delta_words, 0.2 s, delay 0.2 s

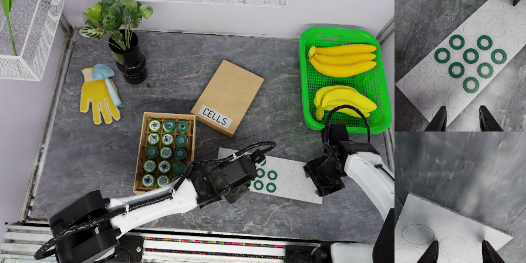R 359 883 153, -1 99 -10, 36 -9 -93, 50. L 120 819 158, 45 85 28, 56 -3 -83, 37. Camera 901, 0 94 34, 100 0 0

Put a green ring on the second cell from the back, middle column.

R left 1 down 2 near 3 tipnear 1 open 1 L right 31 down 42 near 8 tipaway 0 open 1
